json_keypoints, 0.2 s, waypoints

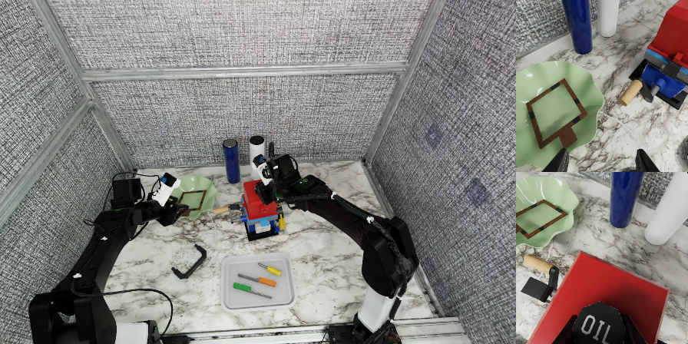R 420 -29 216, 59 44 -68, 58 -82 -3, 32. L 372 243 213, 61 -53 -59, -64 -77 2, 50. Camera -124 6 885, 68 -3 -73, -5 -100 -1
{"right": {"points": [349.5, -82.1, 297.7, 405.0, -8.1, 217.0, 435.1, -50.7, 215.4]}, "left": {"points": [298.8, 306.2, 283.7, 349.4, 216.2, 213.3, 394.5, 269.8, 212.1]}}

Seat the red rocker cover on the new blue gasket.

{"right": {"points": [346.8, -81.8, 296.7, 412.2, -22.7, 214.7, 423.4, -39.3, 214.2]}, "left": {"points": [298.6, 306.1, 283.9, 349.4, 216.2, 213.6, 394.3, 269.5, 212.4]}}
